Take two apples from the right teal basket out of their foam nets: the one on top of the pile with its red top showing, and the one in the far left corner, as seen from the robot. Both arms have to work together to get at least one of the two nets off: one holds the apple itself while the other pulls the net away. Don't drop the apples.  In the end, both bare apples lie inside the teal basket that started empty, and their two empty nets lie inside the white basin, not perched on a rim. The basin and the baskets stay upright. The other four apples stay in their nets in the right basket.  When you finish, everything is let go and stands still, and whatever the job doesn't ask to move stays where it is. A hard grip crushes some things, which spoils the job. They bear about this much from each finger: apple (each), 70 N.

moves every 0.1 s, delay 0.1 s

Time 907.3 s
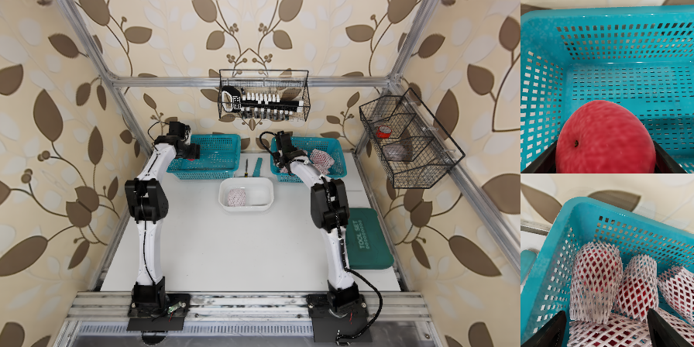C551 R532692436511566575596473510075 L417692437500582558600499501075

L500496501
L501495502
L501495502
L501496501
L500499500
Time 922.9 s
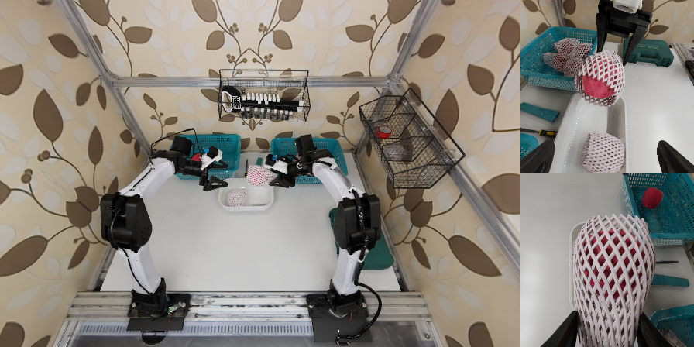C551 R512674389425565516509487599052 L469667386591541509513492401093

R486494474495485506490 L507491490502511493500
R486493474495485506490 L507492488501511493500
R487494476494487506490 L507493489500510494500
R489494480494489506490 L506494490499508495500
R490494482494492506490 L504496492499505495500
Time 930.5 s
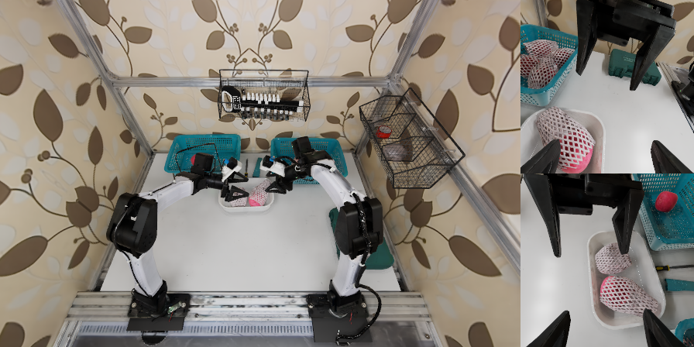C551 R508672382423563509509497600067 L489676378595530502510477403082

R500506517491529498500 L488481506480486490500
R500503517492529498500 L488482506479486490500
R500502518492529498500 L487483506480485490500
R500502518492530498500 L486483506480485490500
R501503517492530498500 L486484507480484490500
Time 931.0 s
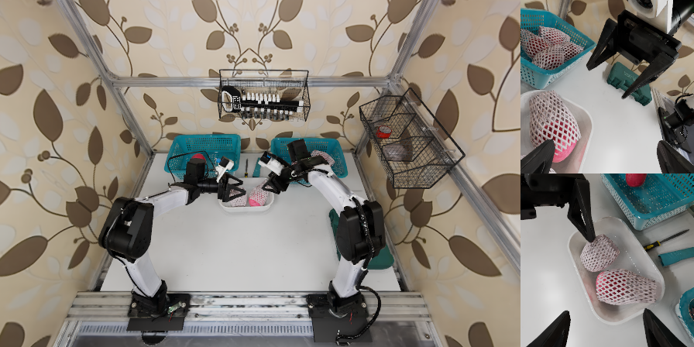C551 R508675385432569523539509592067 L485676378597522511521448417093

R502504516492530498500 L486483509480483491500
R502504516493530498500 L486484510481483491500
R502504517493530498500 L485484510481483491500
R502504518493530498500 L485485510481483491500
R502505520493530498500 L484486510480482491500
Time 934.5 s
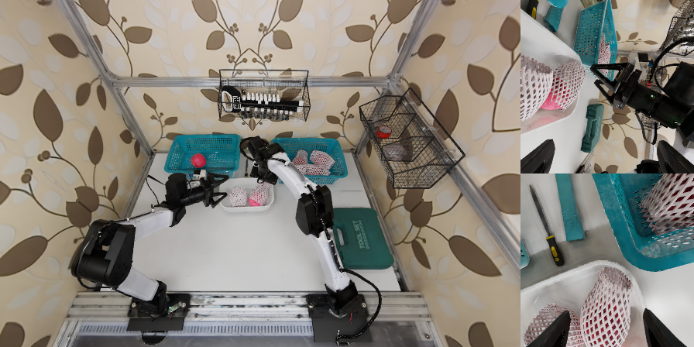C551 R505692401500594534594512468067 L470674379583523551517403516093

hold
hold
hold
hold
hold
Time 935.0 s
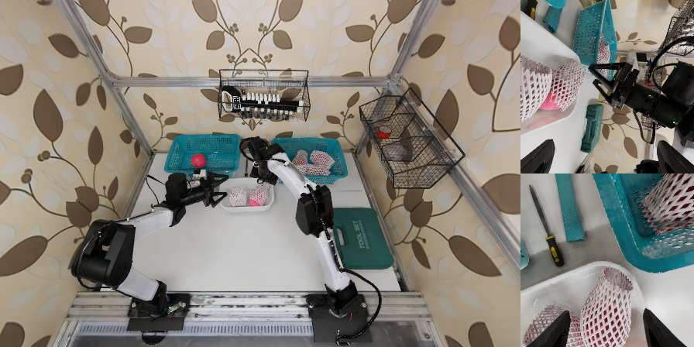C551 R505693402500594534594512468067 L470674379583523552517403515093

hold
R500502501501498502500
R501505501501496504500
R500503501502496505500
R498491504504496507500
R496480508507496508500
R495477508507496508500
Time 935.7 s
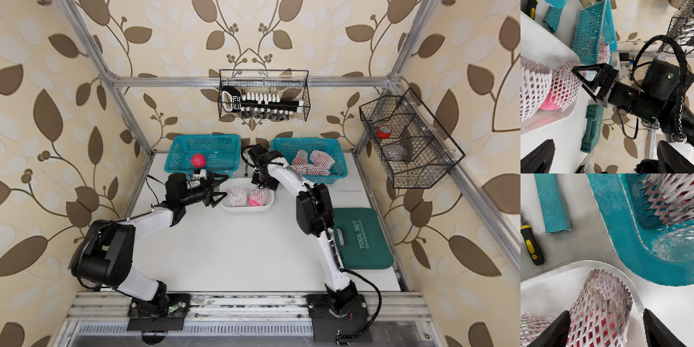C551 R506702400499596529595510469067 L470674379583523552517403515093

R496480506506496507500
R497484505505497507500
R498486504504497506500
R498488504504497506500
R496491505503497505500
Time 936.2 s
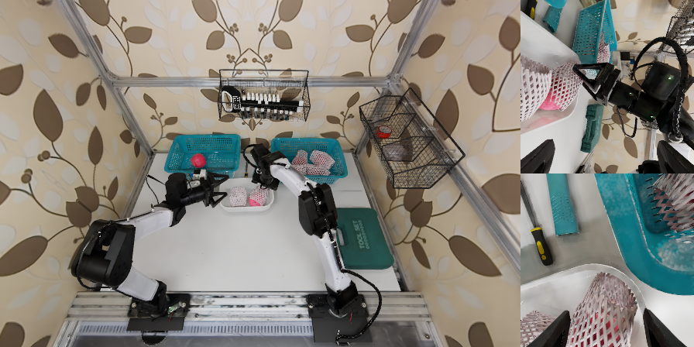C551 R506702401494595532595515472067 L470674379583523551517403515093

R494493504503497504500
R492495505502498504500
R493496503501498503500
R492497503501498503500
R490499504501498502500
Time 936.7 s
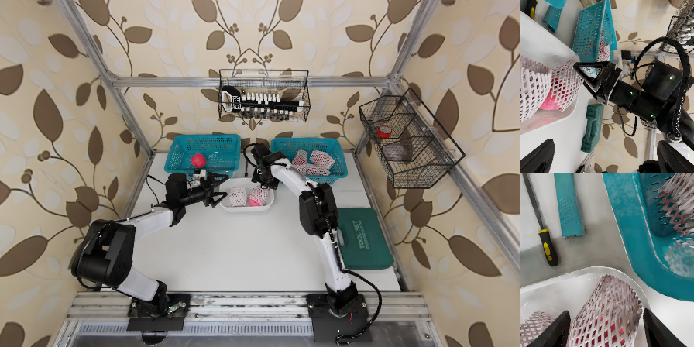C551 R505702402491594534595518473067 L470674379583523551517403515093

R490499504
R491501505
R491502503
R492502503
R492504502
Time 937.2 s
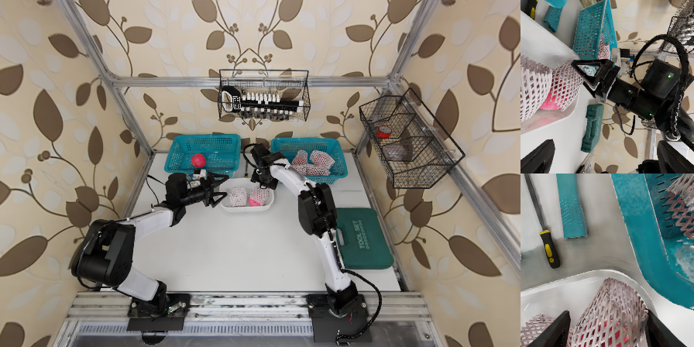C551 R504703403491594534595519474067 L470674379583523551517403515093

R493505502
R494505502
R494506501
R494508500
R494509500
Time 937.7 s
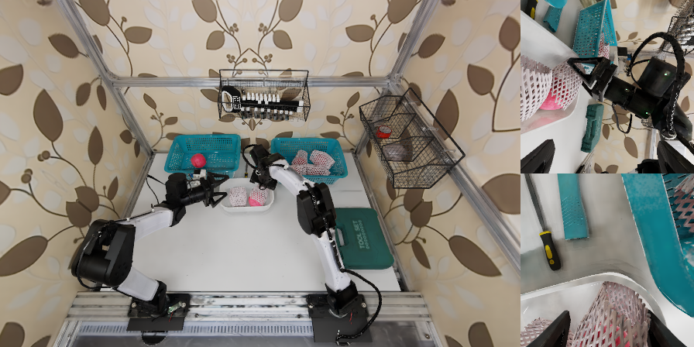C551 R503705404490593534595519474067 L470674379583523551517403515093

R494510500
R494510500
R495509500
R496506499
R497504499
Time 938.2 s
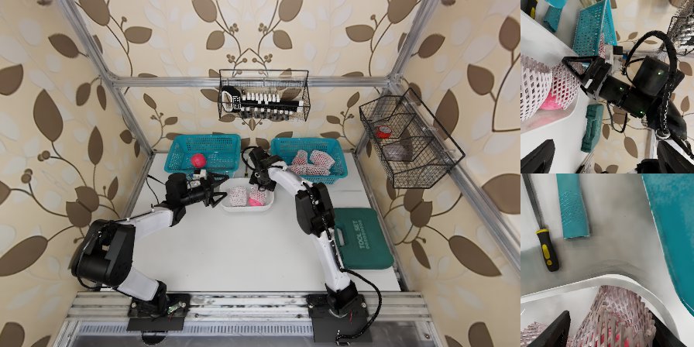C551 R502707404490593535595520475067 L470674379583523551517403515093

R497503499
R498503499
R498503499
R498503499
R498502499
R498501499
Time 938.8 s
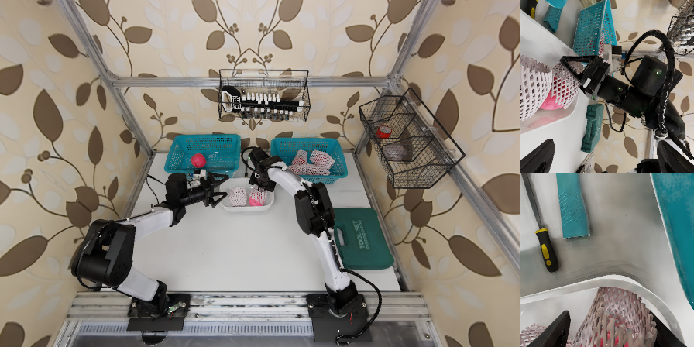C551 R501708404490593535595520475067 L470674379583523551517403515093

hold
hold
hold
R499499500500500501490
R499499500500500501490
R499499500500500501481
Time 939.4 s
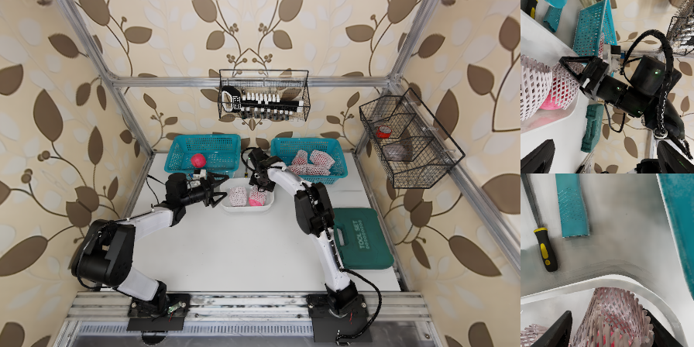C551 R501709404490593534595520475061 L470674379583523551517403515093

R499499500500500501481
R499499500500500501481
R499499500500500501481
R499499500500500501481
R500499500500500501490
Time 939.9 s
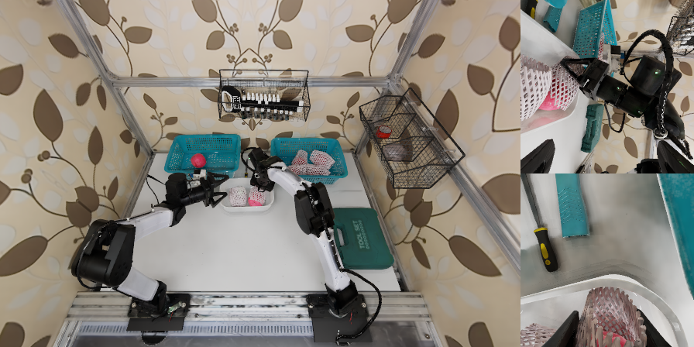C551 R501709404490593534595520475051 L470674379583523551517403515093

R500499500500500500490
R498500496497501502490
R497500493494502504490
R497500493494502503490
R497498493492502506490
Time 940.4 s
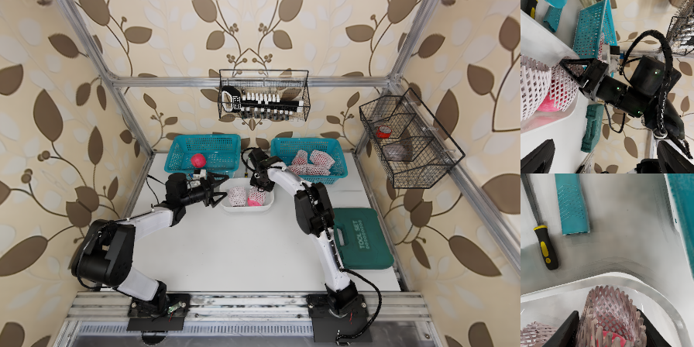C551 R500709403488594532594521473050 L470674379583523551517403515093

R497496492490502508490
R497494493487502512490
R498491494486503514490
R500488497488503514490
R501487497489503513490
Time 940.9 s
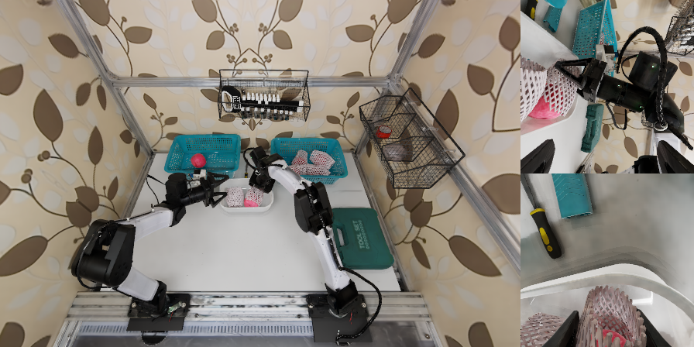C551 R498710400479595522591527469050 L470674379583523551517403515093

R502489496492502509490
R504493497494502505490
R505496497496502502490
R506496498497502501490
R507496499497502500490
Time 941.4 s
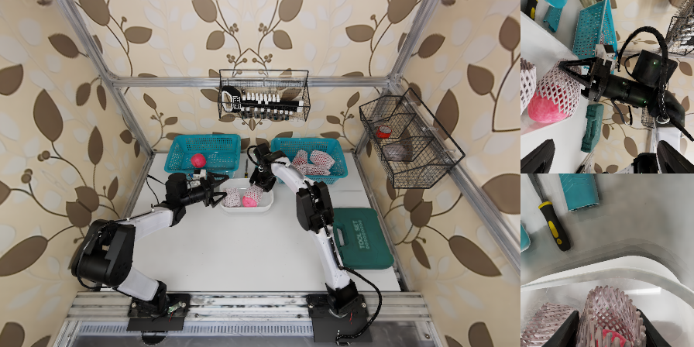C551 R496707400469594515588534466050 L470674379583523551517403515093

R507496500
R507496500
R507498500
R506500501
R506500501
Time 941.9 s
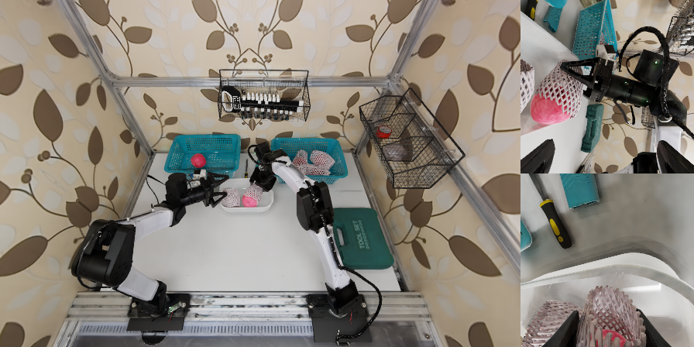C551 R496706400468594513587535465050 L470674379583523551517403515093

R505500502
R504500502
R504501501
R503501502
R502501501
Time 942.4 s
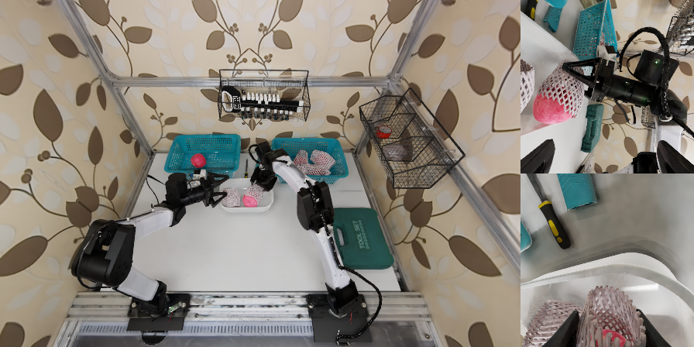C551 R497706400468594513587535464050 L470674379583523551517403515093

R502501501
R502501501
R501501501
hold
hold
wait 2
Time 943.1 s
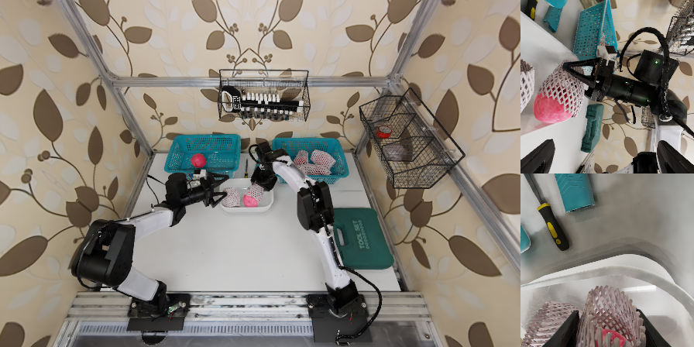C551 R497706400469594513587534464050 L470674379583523551517403515093

R498499500
R497497500498501501490
R496494501498503502490
R495491501497505503490
R495490500496508505490
R494489499496511507490
R492492498495512508490
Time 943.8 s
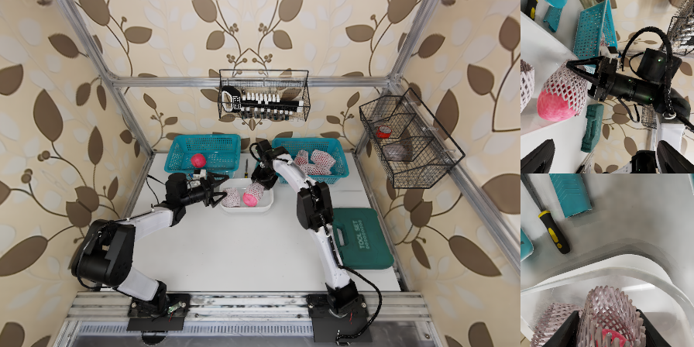C551 R499704401470594513584533457050 L470674379583523551517403515093

R487491496496512510490
R483490495497510510490
R481490494497509511490
R480489492497505510490
R480488491498501509490
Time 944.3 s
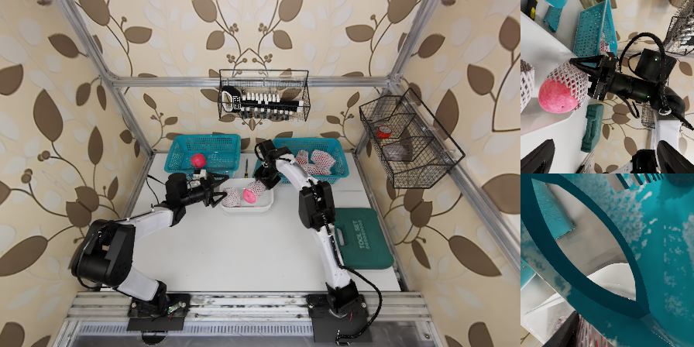C551 R501705403470594515574533442050 L470674379583523551517403515093

R480488490498498508490
R480487490499496508490
R480487491500495508490
R479486491501495507490
R481487492501495507490
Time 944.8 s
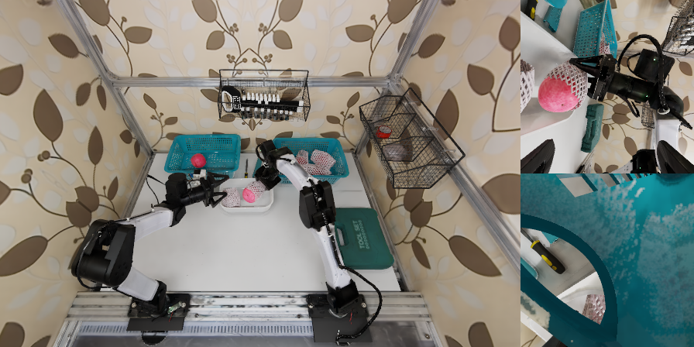C551 R501706403469594514570532437050 L470674379583523551517403515093

R482487493501495507490
R483488494501495506490
R485491496502496504490
R489494498502496502490
R495498500
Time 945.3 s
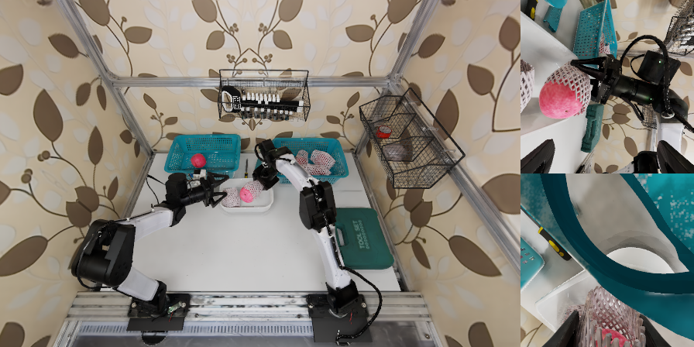C551 R498703401464592513570536438050 L470674379583523551517403515093

R502502502
R503503503
R503503503
R503503503
R503503503
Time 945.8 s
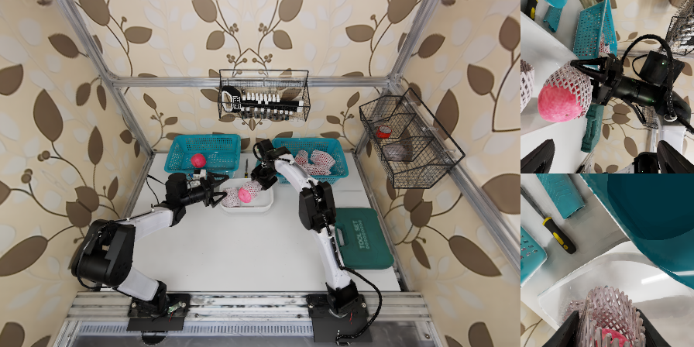C551 R496702400463592513571537440050 L470674379583523551517403515093

R503503503
R503503503
R503503503
R503503503
R503503502
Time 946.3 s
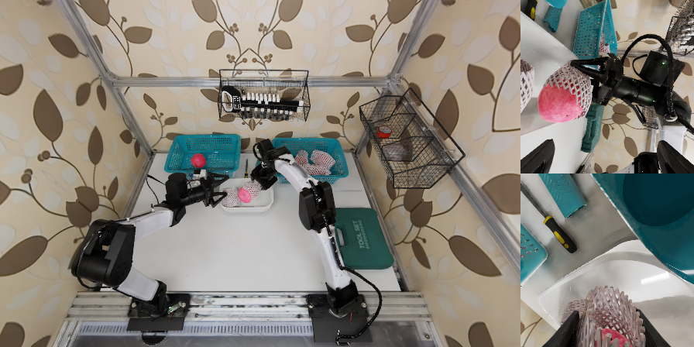C551 R496702400462592513571538441050 L470674379583523551517403515093

R504504502
R503504502
R503504502
R504494500498504501490 L501497499502501502500
R505483498497506504490 L502495499503502504500
R507474494496509507490 L503492498505504507500
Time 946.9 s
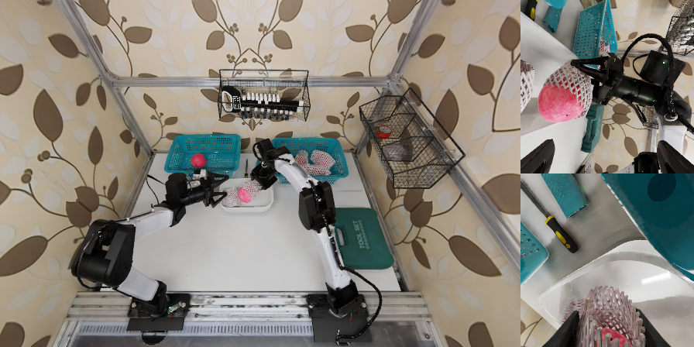C551 R496701400462591513571538441050 L470674379583523551518403515093

R509465492495512509490 L504489497506506510500
R510460489496513510490 L505489494507507512500
R508455488497514510490 L506489492507507513500
R507456488499514510490 L505491490507508513500
R505460491500515511490 L507493489506508514500
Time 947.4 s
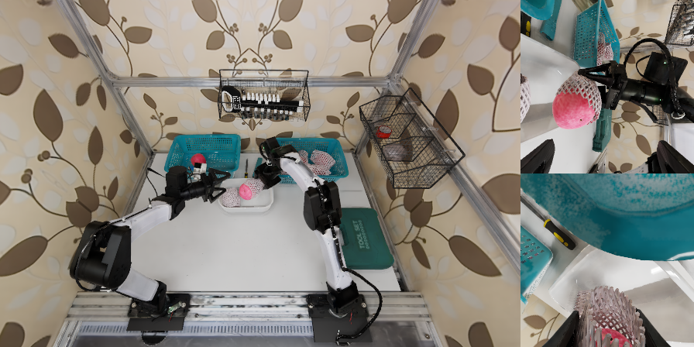C551 R499696398457590511560538429050 L470671380582529549529405506093

R506466491500515510490 L506493489506508515500
R506467493500516510490 L506493489506507515500
R506466495501516510490 L505492489507507515500
R506465495502516510490 L504493489507507515500
R505470496501516510490 L504493490506507514500
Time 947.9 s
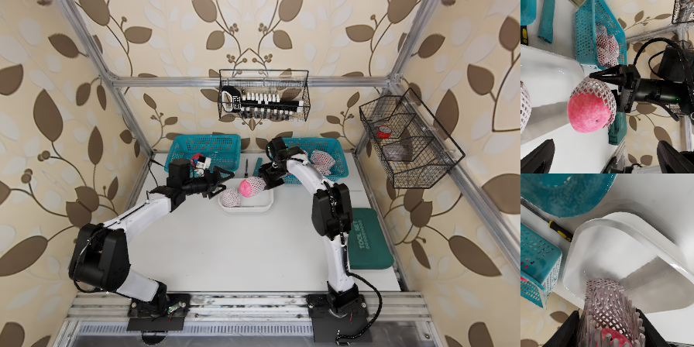C551 R501690394452587515544538419050 L472667379581538544544410495093

R505475496500515509490 L503492490506506514500
R503479499501511508490 L502495490504504510500
R502481500502508506490 L501500491502503507500
R501480501503505505490 L500502491500501505500
R501479501504503504490 L500499493500501503500
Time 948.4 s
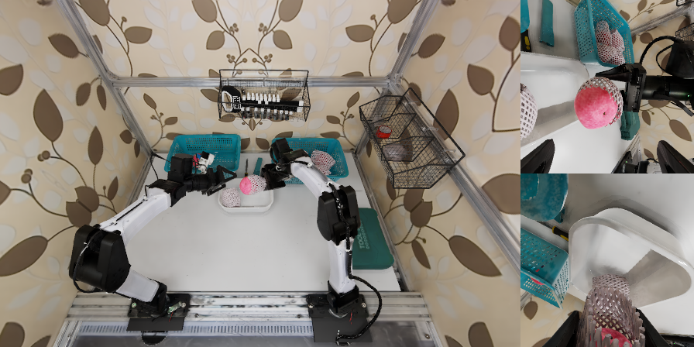C551 R502689393450585518531537412050 L473666379579544542553416487093

R501478500505502504490 L501497494
R502479500505502503490 L501495494
R501481500504502503490 L501494495
R500487501503501502490 L501494497
R500497501 L501496499
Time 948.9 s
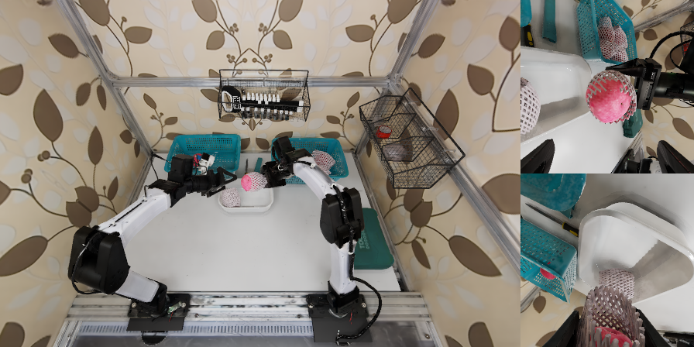C551 R503684393448583522528540413050 L473666377578547541555418488093

R501503500 L500499500
R501505500
R501504500
R500503500
R500503500
